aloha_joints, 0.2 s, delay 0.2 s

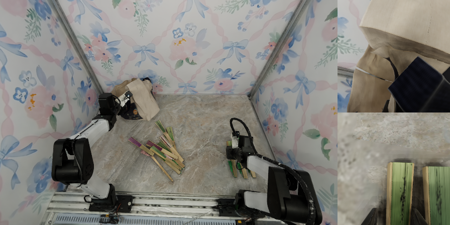R joints -6 77 22 -1 -3 -4, 284 -326 19, 56 -1 -83, -1 -100 0, 39. L joints 3 94 61 11 -2 53, 500 328 214, 92 6 -39, -27 -62 -74, 6. Camera -94 2 850, 62 4 -78, 3 -100 -3
[0.046, 1.644, 1.066, 0.188, -0.034, 0.923, 0.07, -0.103, 1.346, 0.384, -0.017, -0.049, -0.075, 0.42]

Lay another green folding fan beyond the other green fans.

[0.046, 1.644, 1.066, 0.188, -0.034, 0.923, 0.00, -0.081, 1.248, 0.449, -0.281, -0.033, -0.050, 0.41]
